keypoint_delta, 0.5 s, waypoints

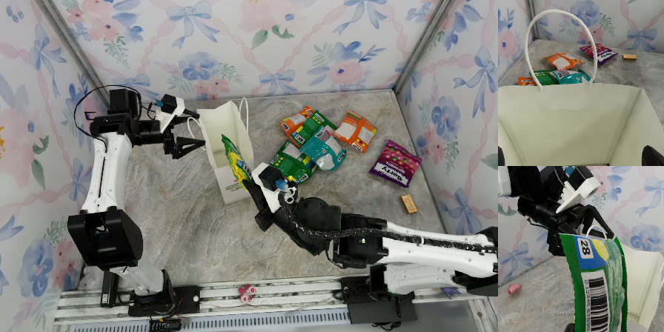R -14 575 279, -70 13 70, 71 -2 71, 10. L -150 645 468, 94 26 24, 25 -1 -97, 86. Camera 970, -2 87 49, 100 2 0

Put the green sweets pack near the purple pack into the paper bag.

R462558651523440525521444514 L500500500499499503502499495
